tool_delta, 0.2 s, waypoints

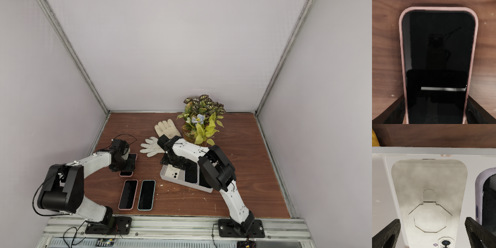R -82 849 411, -5 100 7, 96 7 -27, 85. L -362 860 403, -2 98 21, 100 2 0, 74. Camera 880, -2 76 65, 100 2 0

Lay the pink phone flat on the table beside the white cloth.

R502495506503501499500 L501500502500500500459
